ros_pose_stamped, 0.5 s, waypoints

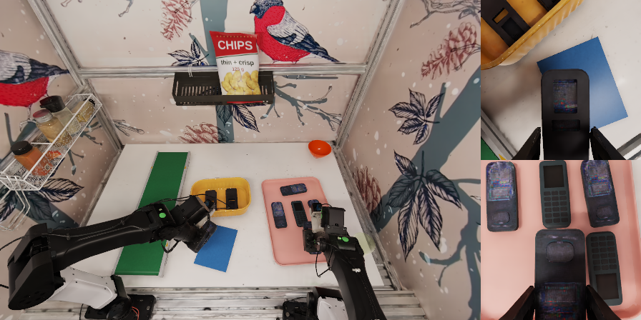R 218 -314 78, 48 2 -88, 6 -100 1, 46. L 201 75 100, 29 -21 -93, -55 -84 1, 46. Camera -131 -86 847, 68 4 -74, 4 -100 -1
right_pose: {position: {x: 0.2180, y: -0.3140, z: 0.0776}, orientation: {x: -0.968, y: -0.031, z: -0.249, w: 0.001}}
right_gripper: {position: 0.0461}
left_pose: {position: {x: 0.2006, y: 0.0751, z: 0.0997}, orientation: {x: 0.943, y: -0.280, z: 0.172, w: 0.058}}
left_gripper: {position: 0.0458}

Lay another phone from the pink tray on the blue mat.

right_pose: {position: {x: 0.2090, y: -0.1654, z: 0.0761}, orientation: {x: -0.967, y: 0.098, z: -0.235, w: -0.019}}
right_gripper: {position: 0.0355}
left_pose: {position: {x: 0.2590, y: 0.2125, z: 0.1135}, orientation: {x: 0.971, y: -0.154, z: 0.180, w: 0.031}}
left_gripper: {position: 0.0353}
